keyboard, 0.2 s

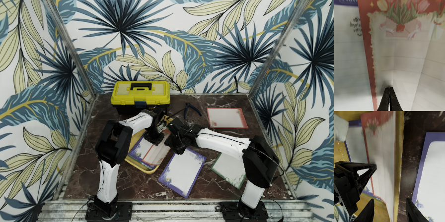R 22 784 388, -39 90 22, 77 44 -46, 46. L -50 858 441, 16 98 -9, 86 -18 -48, 0. Camera 883, 1 78 62, 100 -1 0

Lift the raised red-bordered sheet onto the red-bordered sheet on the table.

R> f1 x43 L> r1 w1
